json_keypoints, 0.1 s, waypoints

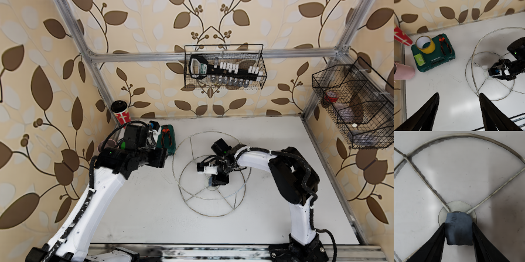R 323 -41 25, 3 40 -92, 99 -16 -4, 44. L 327 178 276, 59 -23 -77, -36 -93 0, 65. Camera -107 42 879, 66 -3 -75, -9 -100 -4
{"right": {"points": [319.2, -88.4, 135.4, 291.5, -35.6, 26.5, 354.2, -45.7, 24.3]}, "left": {"points": [256.1, 205.3, 369.0, 311.5, 137.8, 276.3, 342.3, 217.4, 276.1]}}

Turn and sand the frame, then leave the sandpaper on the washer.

{"right": {"points": [321.1, -89.9, 134.7, 318.0, -40.1, 25.1, 337.7, -43.6, 24.8]}, "left": {"points": [256.1, 206.0, 368.5, 310.8, 138.3, 275.4, 342.0, 218.4, 275.2]}}
